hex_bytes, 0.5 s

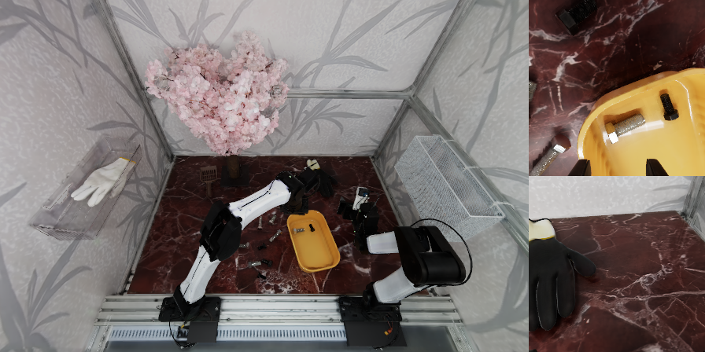R 386 778 502, 16 34 93, 99 -2 -17, 92. L 129 750 436, 18 96 20, 98 -16 -14, 31. Camera 880, 1 77 63, 100 -1 0

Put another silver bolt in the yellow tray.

80080080080080080000081B4F8920888747A5884B
